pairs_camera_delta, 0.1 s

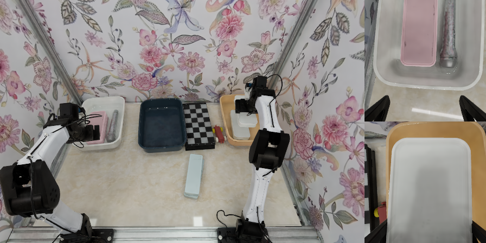R 326 -61 1004, 1 17 99, 100 1 -1, 88. L -436 68 901, -9 20 98, 99 -13 12, 92. Camera 888, 1 -64 -77

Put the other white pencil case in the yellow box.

R: position x=+5 y=+21 z=+48 rotation rx=-1.6 ry=-0.1 rz=+0.7 grip=-41 | L: position x=+0 y=+0 z=+0 rotation rx=+0.0 ry=-0.1 rz=+0.0 grip=+1
